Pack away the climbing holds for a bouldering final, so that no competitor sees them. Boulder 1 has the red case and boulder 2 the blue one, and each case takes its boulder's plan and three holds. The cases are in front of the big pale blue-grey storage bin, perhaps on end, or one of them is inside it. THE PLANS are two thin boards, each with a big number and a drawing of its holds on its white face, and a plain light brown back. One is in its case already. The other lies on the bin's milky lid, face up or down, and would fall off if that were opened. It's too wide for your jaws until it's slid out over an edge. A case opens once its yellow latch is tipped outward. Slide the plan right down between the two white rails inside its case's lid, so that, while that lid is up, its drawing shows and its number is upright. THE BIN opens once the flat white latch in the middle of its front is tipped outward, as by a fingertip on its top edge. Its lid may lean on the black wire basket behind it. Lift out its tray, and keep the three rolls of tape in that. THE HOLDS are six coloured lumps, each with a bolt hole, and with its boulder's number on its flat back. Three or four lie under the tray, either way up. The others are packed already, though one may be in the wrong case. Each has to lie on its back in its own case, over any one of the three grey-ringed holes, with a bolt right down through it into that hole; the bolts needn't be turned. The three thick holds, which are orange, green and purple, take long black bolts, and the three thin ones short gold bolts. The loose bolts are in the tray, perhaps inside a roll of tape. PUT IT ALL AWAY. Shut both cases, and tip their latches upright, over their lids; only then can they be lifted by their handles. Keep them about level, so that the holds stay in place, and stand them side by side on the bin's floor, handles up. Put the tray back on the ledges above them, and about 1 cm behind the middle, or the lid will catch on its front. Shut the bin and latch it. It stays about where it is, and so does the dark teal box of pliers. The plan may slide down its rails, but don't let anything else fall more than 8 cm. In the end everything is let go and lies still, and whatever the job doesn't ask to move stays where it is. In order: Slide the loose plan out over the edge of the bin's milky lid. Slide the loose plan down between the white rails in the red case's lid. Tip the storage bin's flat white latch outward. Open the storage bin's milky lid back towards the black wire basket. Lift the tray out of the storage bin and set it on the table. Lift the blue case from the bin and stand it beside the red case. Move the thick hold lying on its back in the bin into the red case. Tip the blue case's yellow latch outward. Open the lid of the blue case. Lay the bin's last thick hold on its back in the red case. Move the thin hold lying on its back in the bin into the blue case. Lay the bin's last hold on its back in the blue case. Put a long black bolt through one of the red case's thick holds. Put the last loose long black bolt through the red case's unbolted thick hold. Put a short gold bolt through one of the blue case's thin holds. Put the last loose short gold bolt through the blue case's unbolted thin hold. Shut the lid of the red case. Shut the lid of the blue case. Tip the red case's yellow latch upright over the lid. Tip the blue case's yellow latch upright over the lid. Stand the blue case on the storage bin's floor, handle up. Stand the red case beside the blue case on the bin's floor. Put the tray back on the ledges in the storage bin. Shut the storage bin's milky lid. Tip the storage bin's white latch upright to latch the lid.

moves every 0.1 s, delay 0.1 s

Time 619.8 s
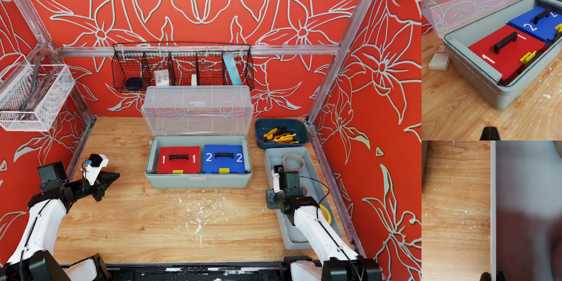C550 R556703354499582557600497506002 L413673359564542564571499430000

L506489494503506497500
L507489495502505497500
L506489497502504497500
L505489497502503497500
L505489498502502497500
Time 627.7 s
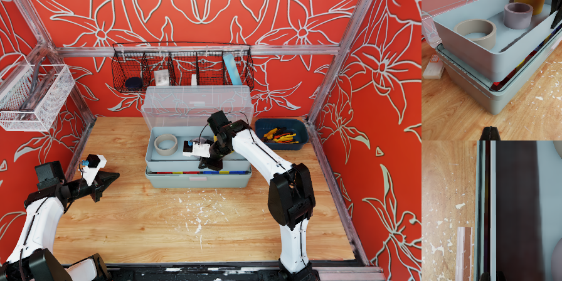C550 R484679371443582501499498600002 L415671357569539561566500425000

R497501503
R497504504
R497506504
R498509504
R499508506
R500508508
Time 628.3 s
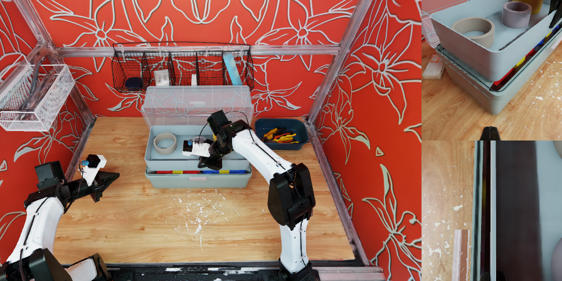C550 R484679372442582502498496600002 L415671357569539561566500425000

R500508507
R499504506
R499502503
R499503502
R499503501500500500527
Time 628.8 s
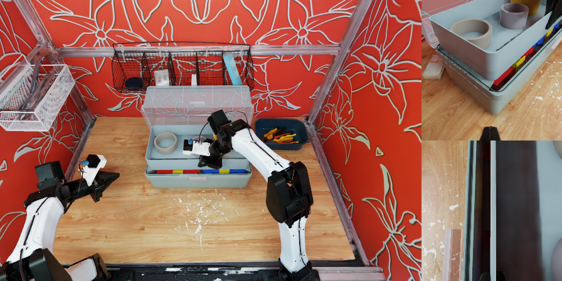C550 R484680374442582502498496600002 L415671357569539561566500425000

R499503501500500500527
R501505499498501499519
R506512492494502496500
R507514490492502495500
R507514490492502495500
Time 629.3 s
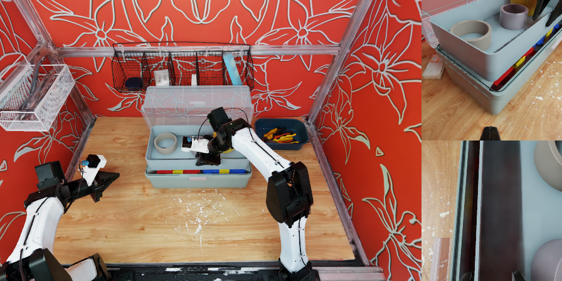C550 R482677376439579506497490599028 L415671357569539561566500425000

R512503488493502495500
R516490487495502496500
R517475493497502497500
R515459500
R513447508508504498500
